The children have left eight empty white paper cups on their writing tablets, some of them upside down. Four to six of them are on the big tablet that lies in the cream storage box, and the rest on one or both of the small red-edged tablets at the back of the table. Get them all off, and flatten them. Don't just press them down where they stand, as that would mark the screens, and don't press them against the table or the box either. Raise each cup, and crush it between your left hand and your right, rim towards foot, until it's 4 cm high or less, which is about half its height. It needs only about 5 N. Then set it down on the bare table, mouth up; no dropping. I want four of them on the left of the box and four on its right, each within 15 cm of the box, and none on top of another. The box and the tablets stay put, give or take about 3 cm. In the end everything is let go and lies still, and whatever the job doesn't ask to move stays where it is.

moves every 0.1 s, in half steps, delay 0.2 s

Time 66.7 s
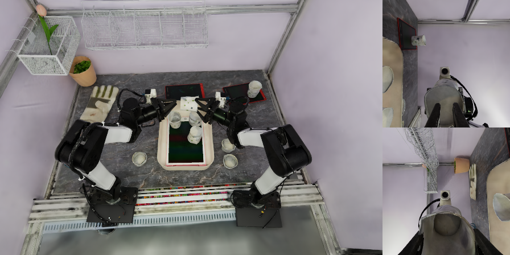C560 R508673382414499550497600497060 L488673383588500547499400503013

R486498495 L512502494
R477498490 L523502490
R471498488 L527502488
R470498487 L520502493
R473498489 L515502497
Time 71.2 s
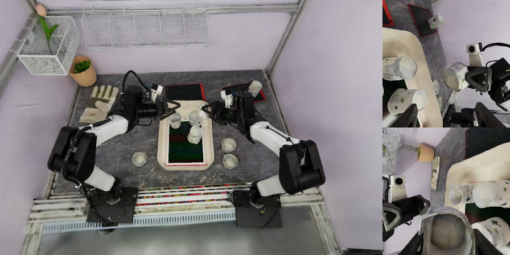C560 R520682377418542540549587509060 L490678377592531525537410476070

R611566509501514430500 L466542522527510553511
R611564509502514428500 L465548523525510557512
R612566508502514428500 L465550523525510557507
R615568507500514427500 L465552523525512557500
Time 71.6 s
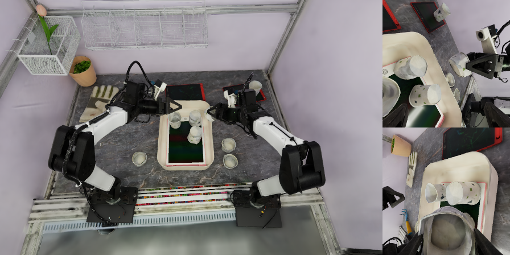C560 R528687378431560541569570514060 L488679377586546521551424460088

R620568508500516427500 L466554522525512557500
R618566510500516427500 L463558522526512558500
R620566508500516427500 L462560524526512558500
R607576508500514427500 L459560527528512559500
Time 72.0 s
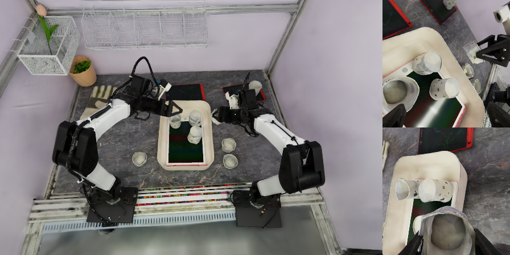C560 R535694378448574542585549519060 L487684377576562518560442446091

R594588506501514426500 L460558530529512557500
R579596502500516437500 L460550530526510552500
R567594498500516447500 L460542530523506545500
R564582501502518458500 L461534531521502539500
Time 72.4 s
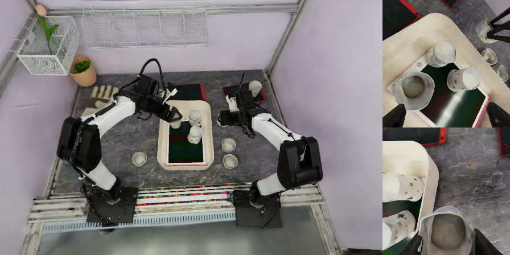C560 R541705379470585543595522522060 L486692377561577518564465431091

R562564507504518465500 L464528531517500533500
R558548509505518471500 L467524530514498528500
R556540505504518475500 L469524531512498527500
R556538502501518478500 L469522531513498525500
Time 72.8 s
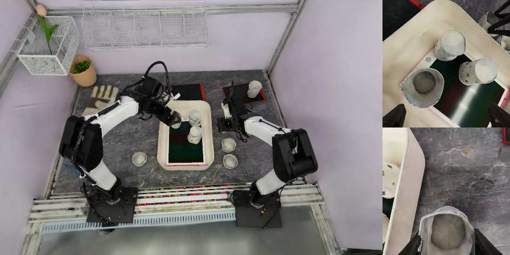C560 R542713379478587543597514522060 L484695378554582520564476427091

R557540498500518480500 L470522530513498525500
R555540497499518482500 L470520530513498525500
R556540495499518482500 L471520528513498525500
R554532496499518482500 L470522530513498525500
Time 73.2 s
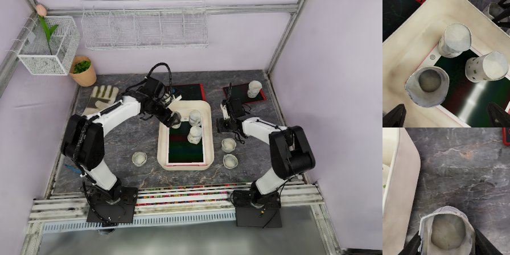C560 R542716380480587545597511522060 L483697378548585522562484423091

R555528494499518482500 L470522530513498525500
R555522494498518483500 L470518530511494521500
R556522492498518483500 L471514528509492517500
R556522492496518482500 L472510527506492515500
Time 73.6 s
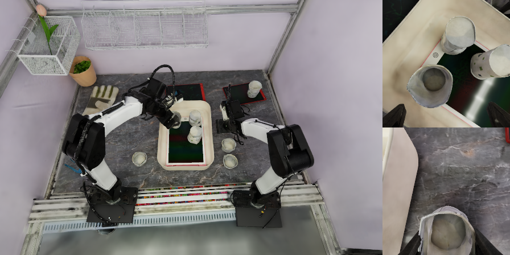C560 R542717380480587545597511522060 L483699378543587524560492420091

R558524494496518482500 L474508528506492512500
R550520493497516485500 L475508526504490511500
R541514496497514488500 L475508526504490511500
R528506499499510492500 L480506520504492508500
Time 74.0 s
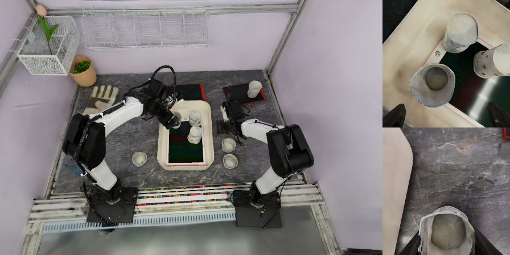C560 R544719379484588545598507520060 L482699379541588525560495420091

R516502499499506494500 L483504515502494504500
R507502498 L487500510
R504502495 L492500507
R501502496
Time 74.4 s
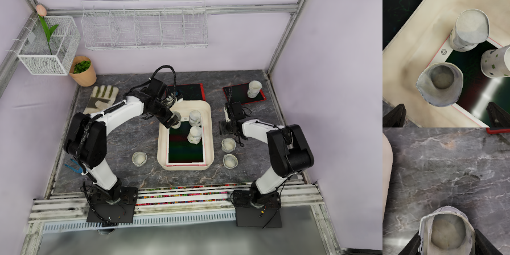C560 R548720379490588546599503516060 L480700381537589527562498422091

hold
hold
hold
hold
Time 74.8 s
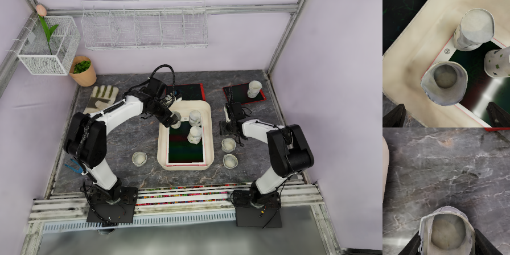C560 R548720379490589545599503516060 L480700381537589528563498422091

hold
R499500502500498503524 L513520510
R499500502500498503524 L522540517
R497500500502498501513 L522536517
R496484492500498500508 L522526514
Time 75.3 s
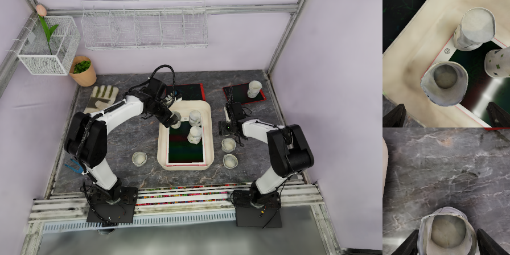C560 R549720379491589545599503515084 L480703382536589526563498422091

R497470485502498501508 L520510513505500496500
R499460482502498501505 L520508513505500496500
R499454484 L518514509
R499462484 L516512509
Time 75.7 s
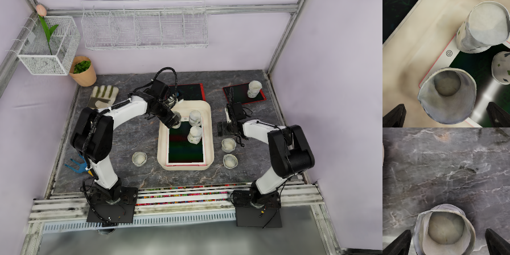C560 R549718377491589544599503515091 L482707384536589526563497422091

R498470486 L514508508
R497472488 L515506507
R497470490 L515506507
R496466492 L515506507
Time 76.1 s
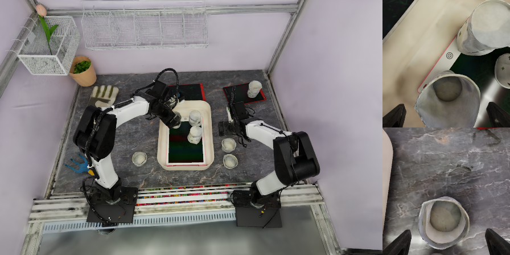C560 R550715375491589544599503515091 L482709385537589526562497422091

R495466494 L512506507
R494470498 L511502506
R492476501 L512498504
R491478506 L510496503
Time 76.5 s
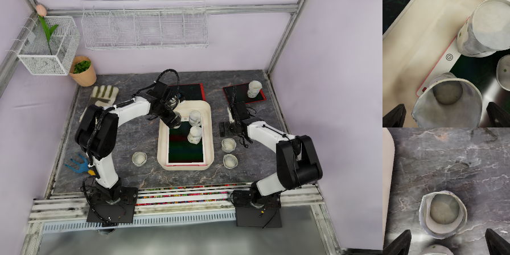C560 R551713373491590543599503515091 L483711386537589526562497422091

R491478506506498502500 L510496503
R490478507506498502500 L508498503
R490478507506498502500 L503498502
R491478508506498502500
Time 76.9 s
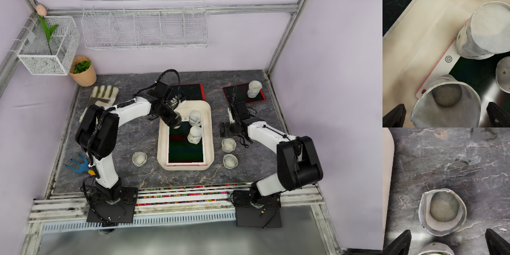C560 R551713373491590543599503515091 L484710386537589527562498422091

R494482508
R497488508
R498496503
hold
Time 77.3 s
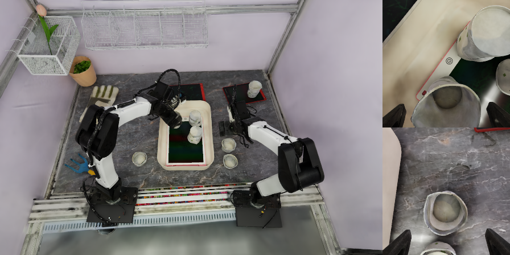C560 R550710373490589545599503515091 L484710386537589528563498422091

hold
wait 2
L500502500500500500466
L500500500500500500466
L500502500500500500483
